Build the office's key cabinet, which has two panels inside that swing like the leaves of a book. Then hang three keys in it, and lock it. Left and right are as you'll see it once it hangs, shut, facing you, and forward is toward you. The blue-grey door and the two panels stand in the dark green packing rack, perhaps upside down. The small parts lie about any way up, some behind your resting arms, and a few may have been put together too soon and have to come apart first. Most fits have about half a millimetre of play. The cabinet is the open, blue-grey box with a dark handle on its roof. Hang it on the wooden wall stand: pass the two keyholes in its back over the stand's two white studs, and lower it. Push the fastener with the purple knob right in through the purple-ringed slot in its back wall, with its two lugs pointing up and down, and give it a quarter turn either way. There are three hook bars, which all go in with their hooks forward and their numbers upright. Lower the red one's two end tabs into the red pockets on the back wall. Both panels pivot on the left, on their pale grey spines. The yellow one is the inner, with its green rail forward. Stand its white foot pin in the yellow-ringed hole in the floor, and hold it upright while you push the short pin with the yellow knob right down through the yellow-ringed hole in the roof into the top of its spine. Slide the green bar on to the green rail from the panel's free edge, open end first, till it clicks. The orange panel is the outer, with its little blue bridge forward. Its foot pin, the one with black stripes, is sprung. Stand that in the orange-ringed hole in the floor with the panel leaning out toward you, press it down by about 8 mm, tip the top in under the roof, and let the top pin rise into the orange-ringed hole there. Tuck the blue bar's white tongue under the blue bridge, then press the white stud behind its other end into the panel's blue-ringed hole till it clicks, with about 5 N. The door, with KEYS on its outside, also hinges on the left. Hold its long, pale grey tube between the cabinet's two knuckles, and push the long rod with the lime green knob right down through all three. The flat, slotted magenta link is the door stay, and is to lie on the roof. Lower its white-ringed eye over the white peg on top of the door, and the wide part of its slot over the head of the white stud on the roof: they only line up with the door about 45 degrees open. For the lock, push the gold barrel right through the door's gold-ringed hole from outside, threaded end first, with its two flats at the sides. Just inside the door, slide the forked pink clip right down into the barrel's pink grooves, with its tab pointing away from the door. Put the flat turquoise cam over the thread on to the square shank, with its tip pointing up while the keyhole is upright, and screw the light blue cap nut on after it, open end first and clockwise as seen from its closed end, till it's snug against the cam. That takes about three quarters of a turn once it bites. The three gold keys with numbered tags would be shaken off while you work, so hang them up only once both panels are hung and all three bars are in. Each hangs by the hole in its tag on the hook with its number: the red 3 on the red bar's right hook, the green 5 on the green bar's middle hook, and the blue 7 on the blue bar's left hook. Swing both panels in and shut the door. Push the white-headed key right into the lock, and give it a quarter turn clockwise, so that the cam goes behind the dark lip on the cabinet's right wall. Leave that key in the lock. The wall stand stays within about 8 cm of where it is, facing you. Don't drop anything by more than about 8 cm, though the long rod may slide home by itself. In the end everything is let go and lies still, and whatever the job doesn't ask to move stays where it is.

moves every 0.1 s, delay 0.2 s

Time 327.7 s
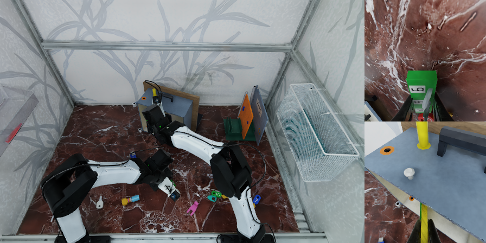C550 R480678404484554583598502518006 L493720350539587530434550444025

R501502501 L518465524508504466490
L515461525510505466490
L513456526512506466490
R501502501 L512452527514507466490
R501502501 L509450526516508468490
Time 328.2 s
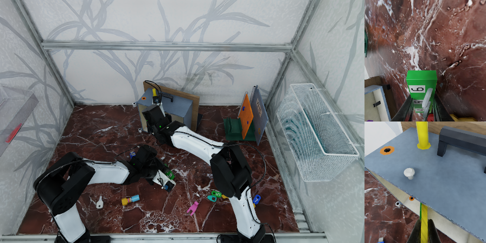C550 R480678404484554583598502518006 L491717359563569535454570445025

R501502501 L505450524517509469490
R501502501 L501451520519510471490
L498450518520510473490
L494449516522510475490
R500502501 L492447515524511477490
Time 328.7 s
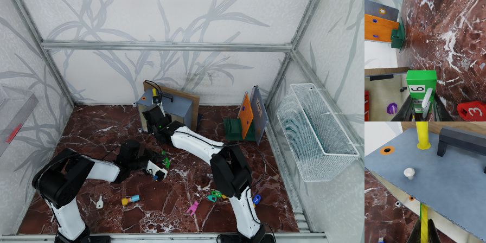C550 R480678404484554583598502518006 L487707370581541542476588459025

R501502501 L488447513526510480490
R501502501 L486448510527510482490
R501502501 L486452509525508485490
L487459508522507489490
L491465506518506491490
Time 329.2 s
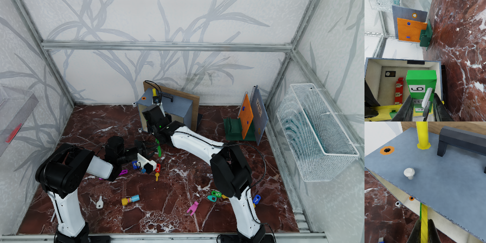C550 R480678404484554583598502518006 L479695378588514545494598483025

L500470508514505493490
L506474511511504495490
R501502501 L509477512508503496490
L509481511507503496490
R501502501 L508485506505503497490
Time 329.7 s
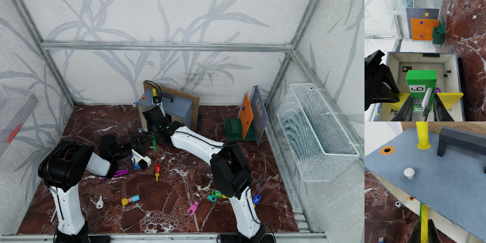C550 R480678404484554583598502518006 L476690382589504545498600495025

R501502501 L509487505504503497490
R501502501 L510485505504503497490
R501502501 L511485507504503497490
L512486507504503497490
R501502501 L511488504503503497490
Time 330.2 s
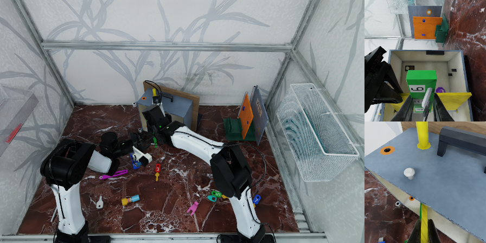C550 R480678404484554583598502518006 L477689385589502545499600497025

L509489502502502497490
L506489501502502498490
L506489502502502498490
R500502501 L506488502502502498490
R501502501 L505488502503502497490
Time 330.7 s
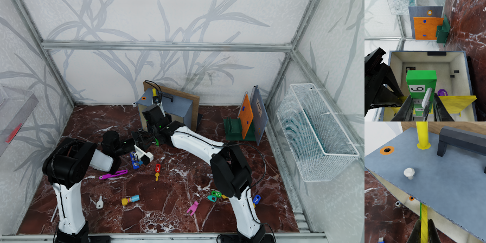C550 R480678404484554583598502518006 L478689385590502544499600497025

R501502501 L505489501503501498490
R501502501 L503493499
R501502501 L502495499
R501501501 L500496500
R501502501 L500496500
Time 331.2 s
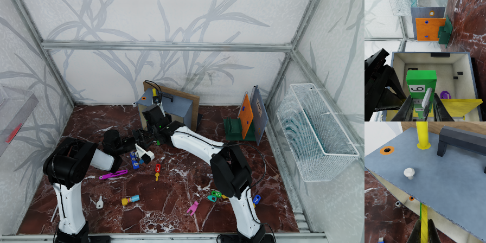C550 R480678404484554583598502518006 L480687386590500543500600498025

R501502501 L500497500
L500498501
hold
R501502501
R501502501
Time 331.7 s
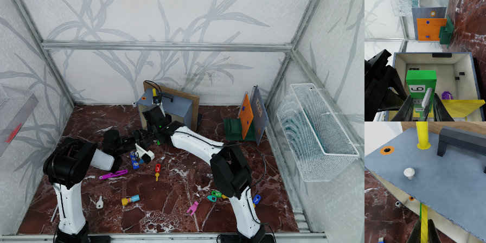C550 R480678404484554583598502518006 L480686386590499543501600500025

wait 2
L500500502
R501502501 L501500504
R501502501 L502501505500501499490
R500501501 L503503506
R501501501 L502506504
R501502501 L501507501
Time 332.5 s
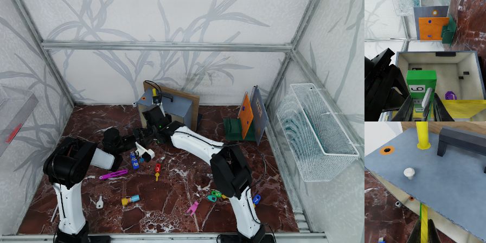C550 R480678404484554583598502518006 L480684388590498543502600502025

L501506499
R501501501 L501505499
R500502501 L501505499
R501502501 L501505499
R501502501 L501505499
R501502501 L501503499
R501502501
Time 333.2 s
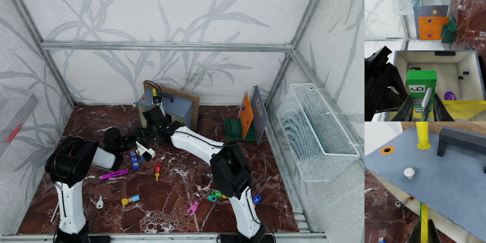C550 R480678404484554583598502518006 L480686388590498543502600500025

R501502501
hold
R501502501 L498500502500499500490
R501502501 L496500505500498500490
R501502501 L495499507500497501490
R501502501 L495499508
R501502501 L496499509
R501502501 L496499510
L496500510
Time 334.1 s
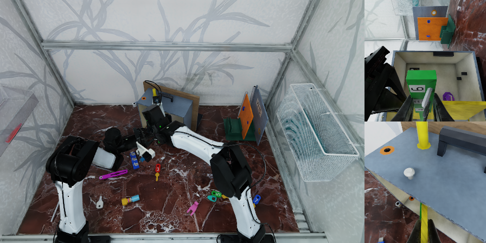C550 R480678404484554583598502518006 L480686389591499543502600500025

R501502501 L496501510
R501501501 L496500511
L496500509
L497500506
L497500504
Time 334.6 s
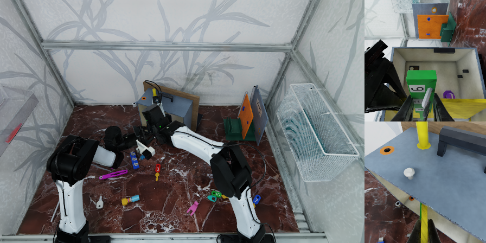C550 R480678404484554583598502518006 L480686391590499543502600499025

L497500503
R501502501 L497500503
R501502501 L497500503
L497500503
R500502501 L497500503
L498500502
L498500502
L498500501
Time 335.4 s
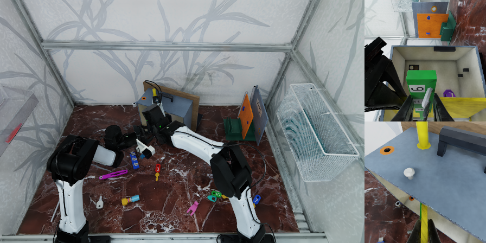C550 R480678404484554583598502518006 L480686392590499543501600499025

R501502501 L498500501
hold
R500502501
hold
R501501501 L496499507500498500490
L493499514501496500490
R500502501 L490498521501494500490
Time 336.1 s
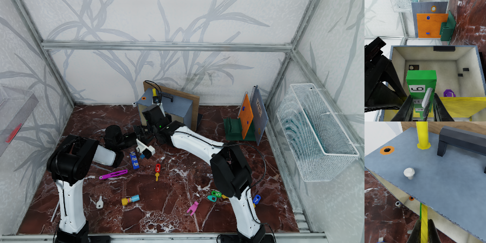C550 R480678404484554583598502518006 L480686392590499543501600500025

L487498525501492500490
R501502501 L487498524501492500490
L488498523501493499490
L488498522501493499490
L488498522501493499490
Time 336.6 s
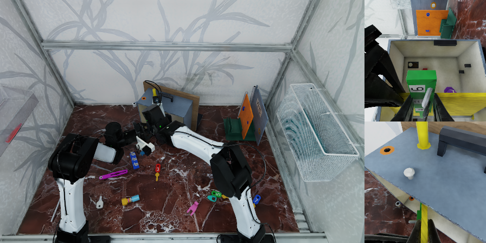C550 R480678404484554583598502518006 L479686396590500544500600499025

L488498521501493499490
L488498522501493499490
L488498522500493499490
L487498523500493499490
L487498522500493499490
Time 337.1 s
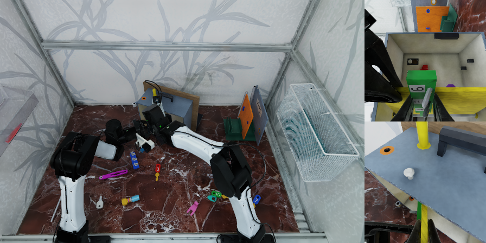C550 R480678404484554583598502518006 L478686400590499543501600500025

L487498522500493499490
L487498522500493499490
L487498522500493499490
L487498522500493499490
L487498522500493499490
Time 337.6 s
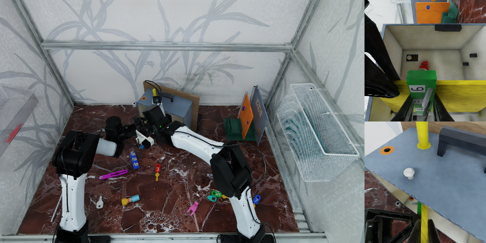C550 R480678404484554583598502518006 L478686405590499543500600500025

L487498522500493499490
L487498522500493499490
L488498519500493499490
L488498519500493499490
L488498519500493499490
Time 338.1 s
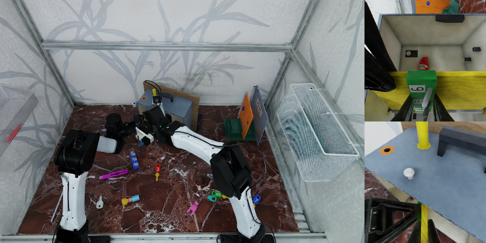C550 R480678404484554583598502518006 L477686408590500543500600500025

L488498519500493499490
L488498519500493499490
L487498520500493499490
L488498519500493499490
L488498516500493499490
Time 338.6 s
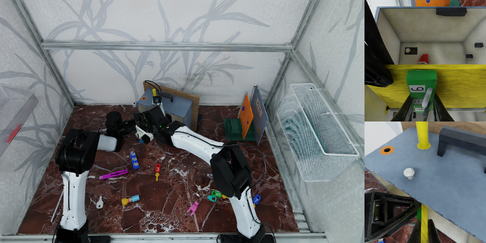C550 R480678404484554583598502518006 L476686411590500543500600500025

L488498514500493499490
L488498514500493499490
L489498514500493499490
L489498514500492499490
L489498514500492499490
L489498514500492499490
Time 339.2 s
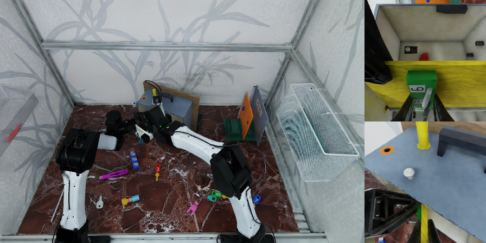C550 R480678404484554583598502518006 L476686411590500543500600500025

L489498514500492499490
L492499510500494499490
L495499508500496499490
L497499505500497500490
L497499505500497500490
L498499503500498500490
L501500501500499500490
L503500499500500500490
L504500497500501500490
L504500497
L504500497
L504500497
L504500497
L504500498
L503500498
L503500498
L503500498
L503500498
L503500498
L502500498
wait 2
L500500499500500500517
L500500499500500500517
L500500499500500500515
hold
L501501498
L501501498
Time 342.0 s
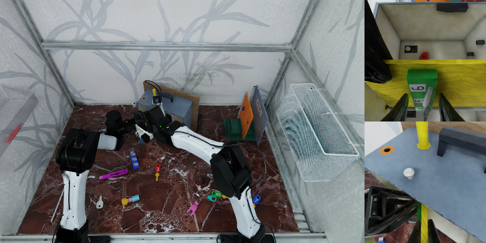C550 R480678404484554583598502518006 L476686412590500543500600500041

L501501498
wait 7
L493500499
L487499497
L479499493
L472496489
L466493487
L466492486
L478490489
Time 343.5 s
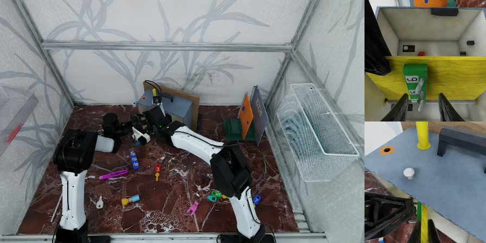C550 R480678404484554583598502518006 L470688408590501544500600498041

R502501502501499500495 L482489489503502500500
R504501502501497499495 L484490490502502500500
R505501502501495499495 L482492490
R505502502501495500495 L483492493
R505502502502496500495 L486493494
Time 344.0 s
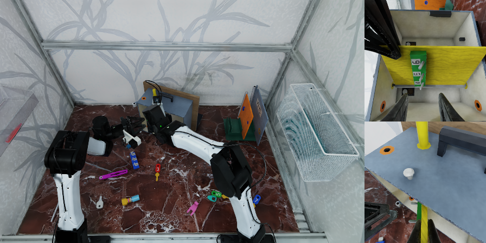C550 R481678404482554582598502520006 L462688405590501544500600498041

R504502502502496500495 L489493494
R504502502502497500495 L489493494
R504501502501497500495 L488493494
R504501502501497500495 L488493495
R504501502501497500495 L488493495
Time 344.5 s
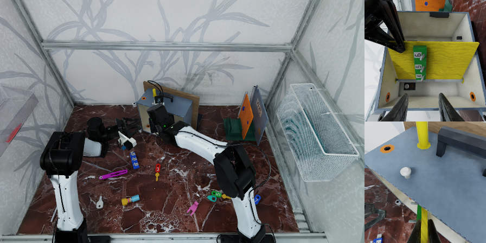C550 R482678404478554581597502524006 L458688403590501543500600498041

R503502502502497500495 L491493496
R503502502 L494493497
R502502501 L496493498
R501501501 L496494499
R501501501 L496494499
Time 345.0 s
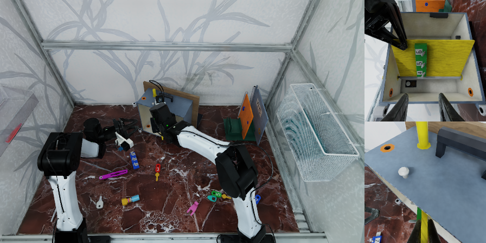C550 R483678404476554581596502527006 L456687402590500543500600499041

R501501501 L496495500
R501501501 L498497500
R501501501
R501501501
R501501501501500500519
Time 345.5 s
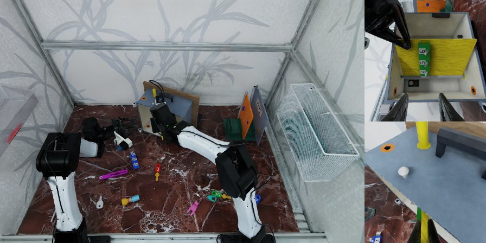C550 R483678404476554581596502527006 L455686401590500543500600500041

R501501501501500500519
R500499502502500501514
R490486504507499504500
R488486502507498504500
R488486502507498504500
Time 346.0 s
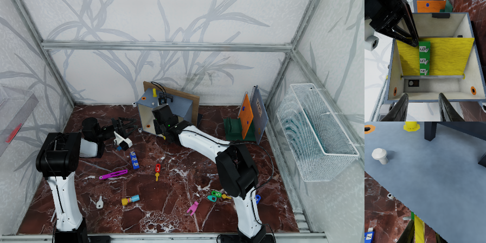C550 R487682404480559578597499525024 L455686401590500543500600500041

R488486502507498504500
R488486502507498504500
R488486502507498504500
R488486502507498504500
R488486502507498504500
R488486502507498504500
R488486502507498504500
R488486502507498504500
R488483496506498504500 L501500502495498497487
R488481490506498504500 L502500504489495495487
R493476483507500504500 L502500506484492493493
R499470478507501504500 L501499508481489491500
R504468476508507504500 L501499507479488490500
